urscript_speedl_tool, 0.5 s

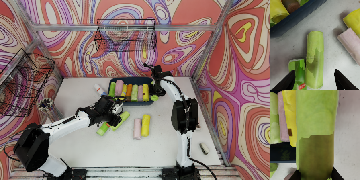R 131 760 583, -7 96 25, 99 9 -5, 38. L -122 781 423, 35 84 41, 77 -2 -63, 68. Camera 885, 0 77 63, 100 0 0

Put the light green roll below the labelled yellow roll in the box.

speedl(in_tool([-0.001, 0.000, 0.000, 0.01, 0.00, 0.00]), a=5) # right
rq_move(255) # right
speedl(in_tool([0.003, 0.000, -0.001, 0.01, 0.01, 0.01]), a=5) # left
rq_move(66) # left
